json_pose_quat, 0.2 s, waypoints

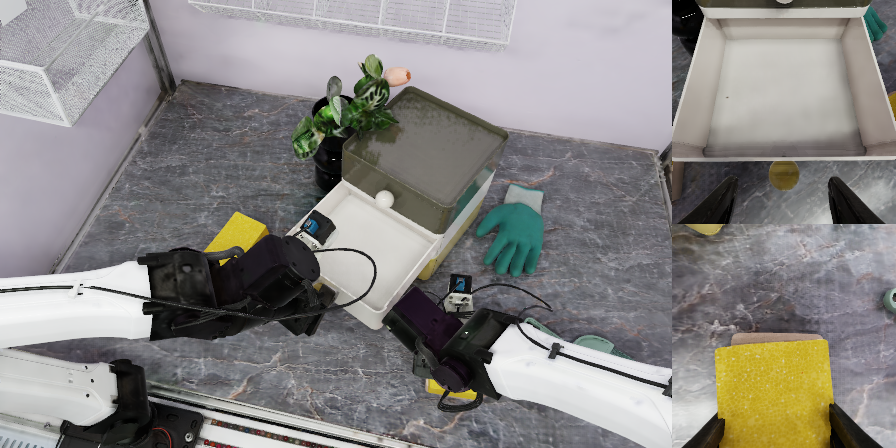R 194 -145 42, 45 -12 -88, 0 -99 13, 59. L 209 77 151, 64 -32 -70, -46 -89 -1, 60. Camera -114 -21 765, 57 12 -81, 21 -98 1
{"right": {"position": [0.194, -0.145, 0.042], "rotation": [0.065, 0.970, 0.016, 0.233], "gripper": 0.059}, "left": {"position": [0.209, 0.077, 0.151], "rotation": [0.089, 0.895, -0.218, 0.378], "gripper": 0.060}}

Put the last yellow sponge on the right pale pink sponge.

{"right": {"position": [0.201, -0.143, 0.044], "rotation": [0.059, 0.966, -0.009, 0.251], "gripper": 0.048}, "left": {"position": [0.210, 0.078, 0.153], "rotation": [0.088, 0.894, -0.213, 0.383]}}
